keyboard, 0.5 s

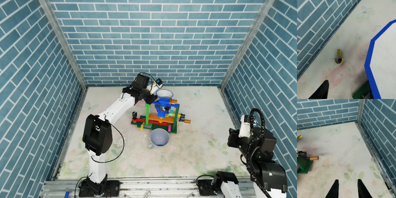R 400 612 317, 16 52 84, 98 0 -19, 30. L 31 682 601, 45 68 58, 60 25 -76, 63. Camera 903, 1 77 64, 100 -1 0

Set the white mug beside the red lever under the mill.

L> a2 f38 w36 i1 l6 x1
